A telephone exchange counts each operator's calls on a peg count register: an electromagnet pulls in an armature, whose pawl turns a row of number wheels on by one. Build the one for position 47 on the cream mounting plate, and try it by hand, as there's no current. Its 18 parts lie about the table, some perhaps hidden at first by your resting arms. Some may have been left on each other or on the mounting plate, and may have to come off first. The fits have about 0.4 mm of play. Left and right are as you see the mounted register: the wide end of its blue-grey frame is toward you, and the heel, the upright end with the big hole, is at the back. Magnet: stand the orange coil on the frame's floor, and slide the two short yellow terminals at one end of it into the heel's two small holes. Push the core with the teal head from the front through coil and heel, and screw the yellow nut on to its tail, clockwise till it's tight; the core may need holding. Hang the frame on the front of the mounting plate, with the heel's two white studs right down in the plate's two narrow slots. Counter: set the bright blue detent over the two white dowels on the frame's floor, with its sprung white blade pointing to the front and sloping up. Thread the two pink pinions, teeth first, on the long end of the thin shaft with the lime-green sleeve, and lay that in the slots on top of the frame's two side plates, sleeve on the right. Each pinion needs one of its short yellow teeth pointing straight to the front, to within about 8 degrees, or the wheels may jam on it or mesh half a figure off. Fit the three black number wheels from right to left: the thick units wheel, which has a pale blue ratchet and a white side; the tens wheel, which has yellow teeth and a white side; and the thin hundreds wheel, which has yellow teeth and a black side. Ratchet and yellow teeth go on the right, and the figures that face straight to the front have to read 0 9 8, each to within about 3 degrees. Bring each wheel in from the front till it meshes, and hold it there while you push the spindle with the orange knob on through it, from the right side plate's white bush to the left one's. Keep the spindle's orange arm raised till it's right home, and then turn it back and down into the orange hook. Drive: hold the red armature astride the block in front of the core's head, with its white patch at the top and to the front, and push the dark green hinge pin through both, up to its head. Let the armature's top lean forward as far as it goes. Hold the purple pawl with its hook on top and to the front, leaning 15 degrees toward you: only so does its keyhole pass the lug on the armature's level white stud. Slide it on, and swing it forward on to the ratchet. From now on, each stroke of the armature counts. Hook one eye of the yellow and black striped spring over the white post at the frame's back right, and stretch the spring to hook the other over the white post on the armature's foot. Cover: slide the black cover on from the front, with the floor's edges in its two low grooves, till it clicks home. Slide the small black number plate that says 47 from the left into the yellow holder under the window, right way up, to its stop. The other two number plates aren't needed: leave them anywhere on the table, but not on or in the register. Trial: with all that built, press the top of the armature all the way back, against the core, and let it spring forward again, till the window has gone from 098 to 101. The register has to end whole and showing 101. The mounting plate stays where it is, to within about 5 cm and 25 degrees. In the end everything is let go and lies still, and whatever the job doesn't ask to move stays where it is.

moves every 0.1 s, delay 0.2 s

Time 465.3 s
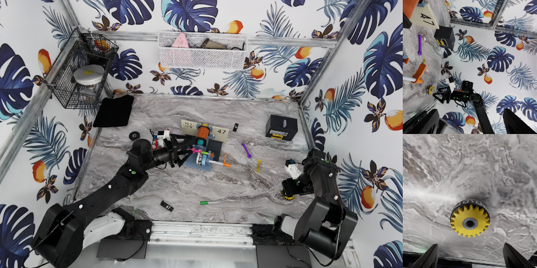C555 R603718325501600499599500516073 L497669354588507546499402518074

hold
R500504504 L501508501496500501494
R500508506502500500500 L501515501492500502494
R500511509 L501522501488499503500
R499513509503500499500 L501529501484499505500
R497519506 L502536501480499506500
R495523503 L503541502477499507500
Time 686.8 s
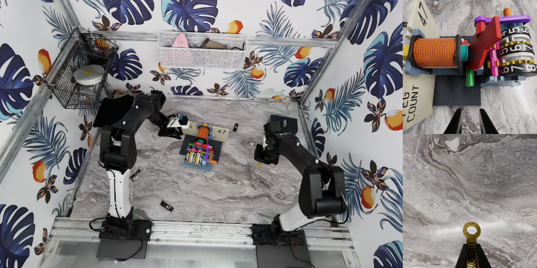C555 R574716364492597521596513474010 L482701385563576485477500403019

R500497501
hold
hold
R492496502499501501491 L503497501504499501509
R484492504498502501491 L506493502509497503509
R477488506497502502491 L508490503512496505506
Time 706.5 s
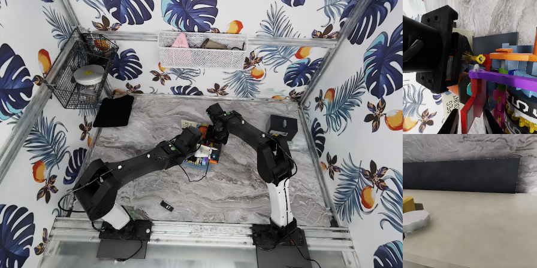C555 R519717389481596521594524476009 L502697373534570562481570431028

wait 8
R500501500501500500491
hold
hold
hold
R500501501501501499491
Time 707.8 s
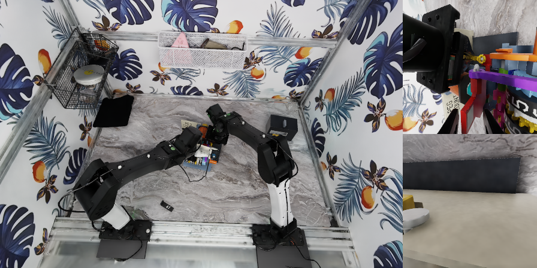C555 R519717389481596522594524476009 L502697373534570562481570431028

hold
hold
R501501500501500500491
hold
R501501500502500500491
R500501500
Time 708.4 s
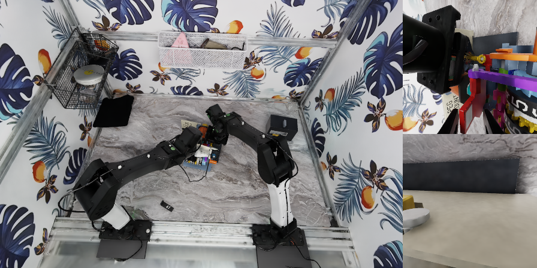C555 R519718389481595523594524476009 L502697373534570562481570431028

hold
hold
hold
R501502499501500499491
R501502499
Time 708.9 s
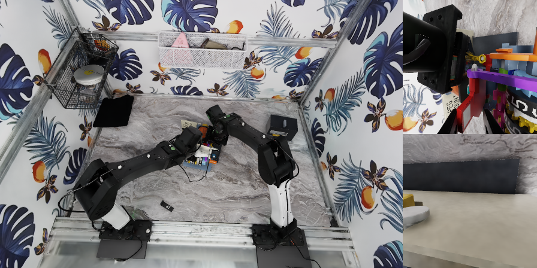C555 R519718389482595524594524477009 L502697373534570562481570431028

hold
hold
R500500500501500500491
hold
hold
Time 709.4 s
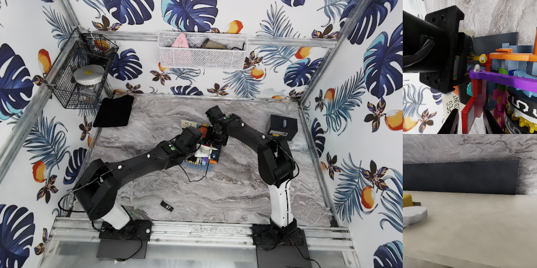C555 R519718389482595526594524477009 L502697373534570562481570431028

R500500500501500500491
hold
R500500499
hold
hold
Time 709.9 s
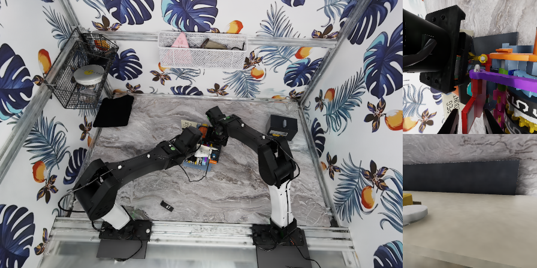C555 R519718389482595527594524477009 L502697373534570562481570431028

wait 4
R500500500501500500491
hold
hold
hold
R500500501
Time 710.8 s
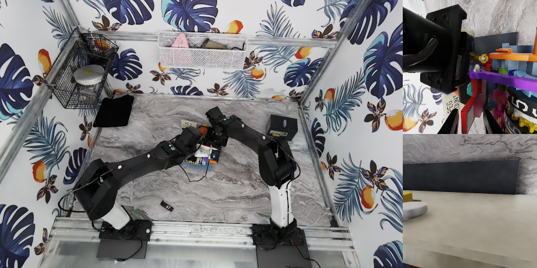C555 R519718389482595527594524477009 L502697373534570562481570431028

R500501501501500499491
hold
hold
hold
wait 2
R501501499
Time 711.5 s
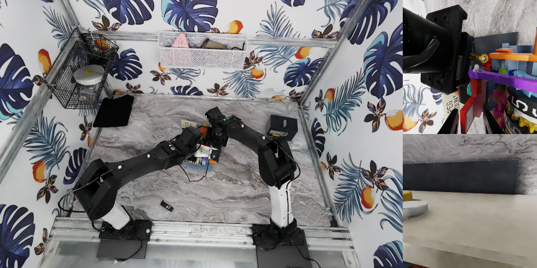C555 R519718389483595528595524478009 L502697373534570562481570431028

R501501500
hold
R501501501
R501501502
R501500502
R501500503
R501500503
R501500503
R501500503
R501500503
R501500503
R501500503
R501500503
R501501503
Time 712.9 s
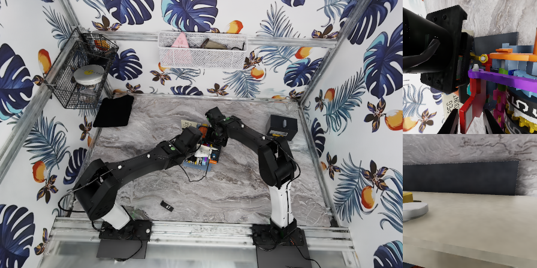C555 R519718389483594528594524478009 L502697373534570562481570431028

R501502502
R500502501
R500502501
R500502501
R500502501
R500502501
R500502501
R500503500
R500504500501500500491
R500505499
R500506499
R501506499
R501505499
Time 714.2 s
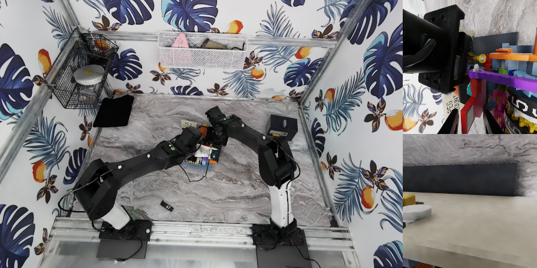C555 R519718389483594528595524478009 L502697373534570562481570431028

R501505499
R501505499
R501504499
R501503498
R501503496
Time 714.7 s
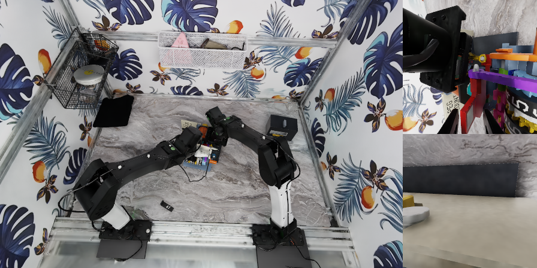C555 R519718390483594530594524478009 L502697373534570562481570431028

R501503496
R501503496
R501503496
R501503496
R501503496
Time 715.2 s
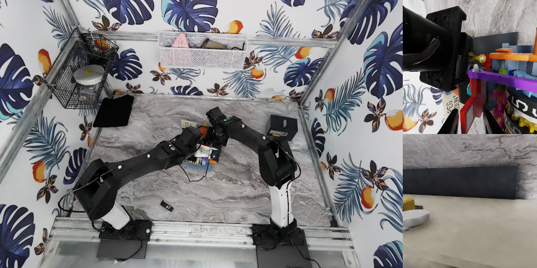C555 R519718390482594530594525478009 L502697373534570562481570431028

R501502497
R500502497
R500502498
R500501497
R501500497
R500499498
R500499498
R500500497498500499514
R501500497498500499505
R502497497
R500491504
R502487506501501501500
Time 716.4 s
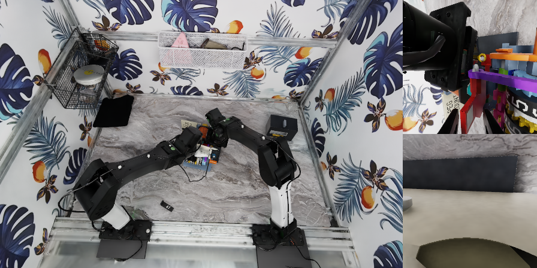C555 R519720387483595526595523478014 L502697373534570562481570431028

R503484506
R504481506499501502500
R505479507
R505478508499501502500
R505478509499501502500
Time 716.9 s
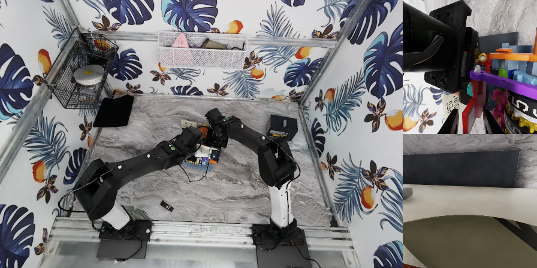C555 R520718386484596524595522478014 L502697373534570562481570431028

R506476509499501502500
R506476511499501502500
R507471513501501503500
R509466513502501503500
R511460515504501504500
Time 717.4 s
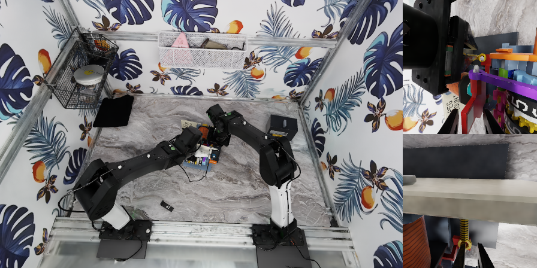C555 R522714384484597516595519476014 L502697373534570562481570431028

R512454516506501505500
R509460516507501505500
R505467515508501504500
R501471514508501504500
R499471516509501505500
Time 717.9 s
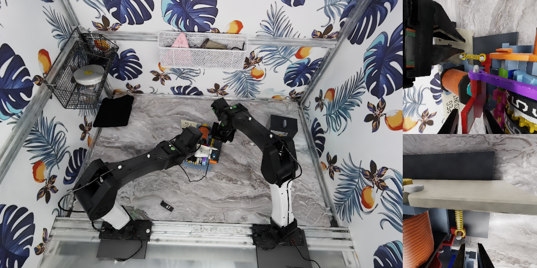C555 R526709385485598513595518475014 L502697373534570562481570431028

R499470518510501505500
R499472518510501505500
R498475515509501505500
R500481511507501504500
R500488508505500503500
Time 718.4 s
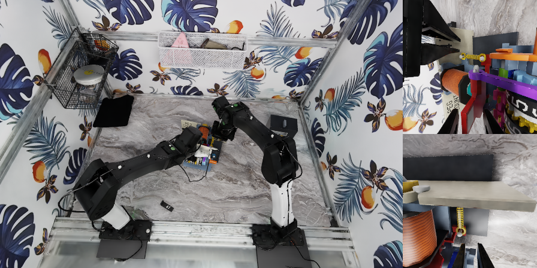C555 R526704386483597516595521475014 L502697373534570562481570431028

R499495505
R498500502
R498501500
hold
R499502499
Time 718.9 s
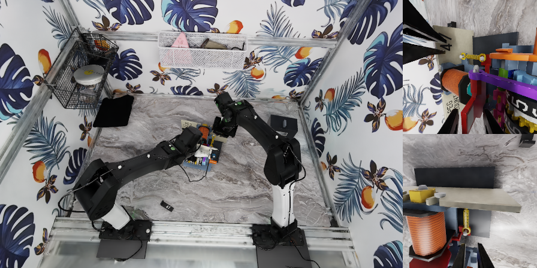C555 R526701388481596521594524476014 L502697373534570562481570431028

R500502499
hold
R500502499
R500502499
R501502499
R501502500
R515501503500499497515 L499498498
R529500507502498495515 L499496496499500501500
R541499509503497494509 L498495495
R548498509503497493500 L499491494
R548495509504497493500 L500487493499500500500
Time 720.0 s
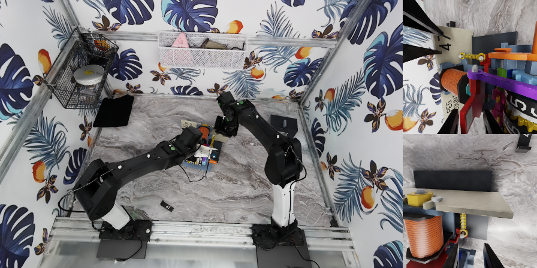C555 R531701390482596521595523477028 L502697373534572561480569430028

R544495509504497493500 L500484493
R544496508503497493500 L497478492
R545498508503497493500 L494474491500499497500
R545499507503498493500 L493472491500499496500
R546499506503498493500 L493476491499496492472
